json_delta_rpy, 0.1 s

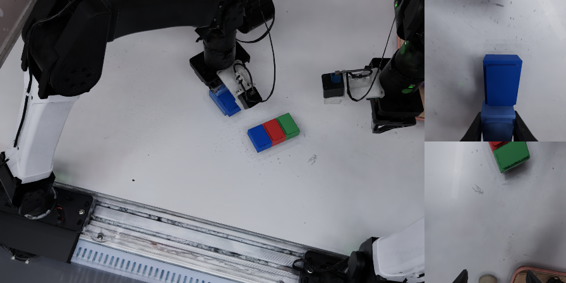R 286 -271 130, -2 0 -100, 98 21 -2, 63. L 328 28 51, 1 -1 -100, -75 67 -1, 31. Camera -97 -71 720, 40 11 -91, 25 -97 -1

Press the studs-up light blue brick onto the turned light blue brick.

{"right": {"grip": 0.71}, "left": {"position": {"x": -0.8, "y": -0.4, "z": -0.9}, "rotation": {"roll": 0.2, "pitch": 0.2, "yaw": 0.0}, "grip": 0.18}}
